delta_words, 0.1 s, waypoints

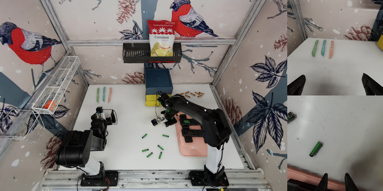R 145 805 421, -8 100 -5, -37 2 93, 30. L -266 760 487, -6 18 98, 100 -2 7, 95. Camera 880, -1 77 64, 100 1 0

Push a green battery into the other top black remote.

R left 84 near 28 tipnear 2 ccw 10 tipleft 5 open 1
